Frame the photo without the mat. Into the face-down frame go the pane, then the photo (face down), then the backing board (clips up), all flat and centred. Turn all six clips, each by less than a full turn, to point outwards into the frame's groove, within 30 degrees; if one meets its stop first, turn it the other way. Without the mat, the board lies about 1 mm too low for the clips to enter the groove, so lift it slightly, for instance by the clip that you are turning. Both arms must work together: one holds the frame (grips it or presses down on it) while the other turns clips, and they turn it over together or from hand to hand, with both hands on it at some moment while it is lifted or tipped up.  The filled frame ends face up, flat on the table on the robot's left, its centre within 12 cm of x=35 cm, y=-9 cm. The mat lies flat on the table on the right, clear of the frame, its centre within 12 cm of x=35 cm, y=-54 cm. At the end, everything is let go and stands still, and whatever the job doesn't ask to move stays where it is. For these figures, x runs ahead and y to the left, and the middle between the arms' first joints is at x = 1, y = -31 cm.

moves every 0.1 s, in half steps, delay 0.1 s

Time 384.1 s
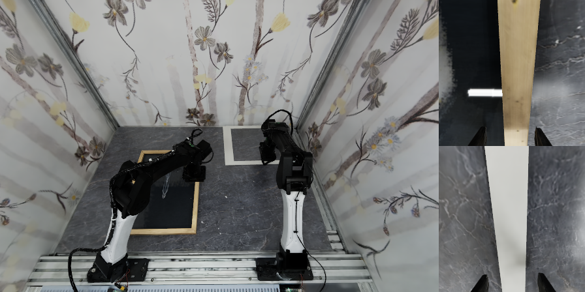C550 R563698386499600500501500400039 L475696352500600499600500501040

R500510504498500499500 L503446512514498493500
R501502507 L497420512521496488500
R501498507 L490394508527494484500
R501498507 L472386498530492483500
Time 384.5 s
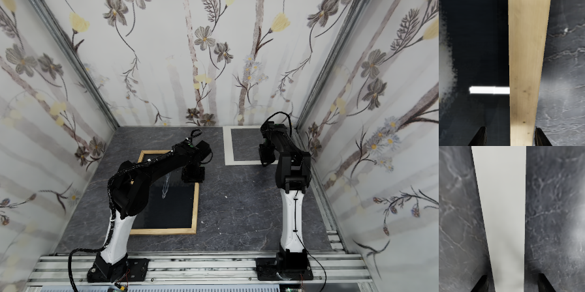C550 R563700385499600498501498400039 L473694350500600498600500501040

R501498507 L462392496532488484500
R501498507 L459416499526486486500
R501498507 L454430499525484487500
R501498507 L451434498525482489500
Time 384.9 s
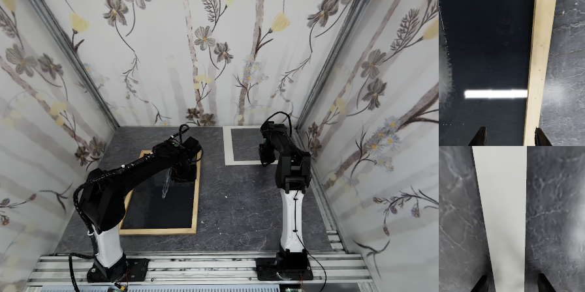C550 R563700385499600498501498400039 L467681345506600506600494503040

R500498504 L446432493526482490500
L443424494529480489500
L442422493529480489500
L440426493529480489500
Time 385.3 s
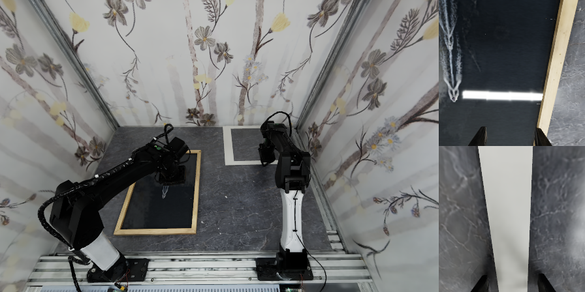C550 R563700386499600498501498400039 L457674340509599512599490509040

L436428491528480491500
L435432488526480492500
L440436488523482493500
L456450495520486496500
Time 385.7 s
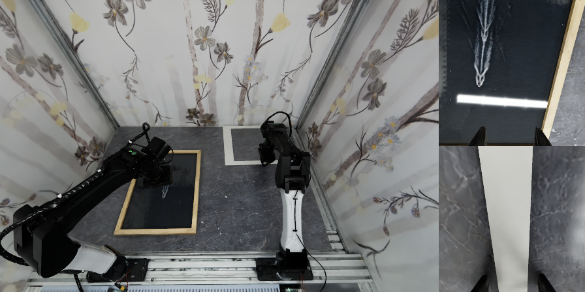C550 R563700386499600498501498400039 L447665335512597520598485516040

L462458496517488497500
L468464499517490497500
L466464498517490497500
L471462500517492497500
